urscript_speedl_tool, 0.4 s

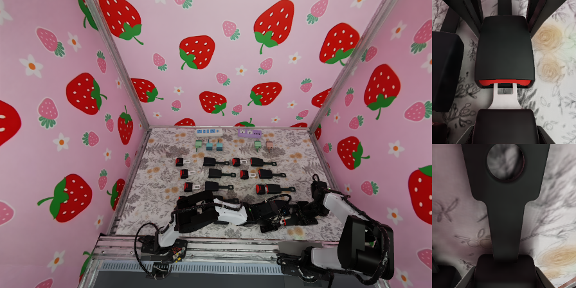R 372 880 251, -30 95 -4, 11 0 -99, 47. L 266 884 238, 67 74 8, 11 0 -99, 53. Camera 903, -1 78 63, 100 1 0

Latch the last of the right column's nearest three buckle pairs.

speedl(in_tool([-0.021, 0.022, 0.014, -0.08, -0.11, 0.02]), a=5) # right
rq_move(162) # right
speedl(in_tool([0.058, 0.008, 0.009, 0.00, 0.23, 0.03]), a=5) # left
rq_move(148) # left
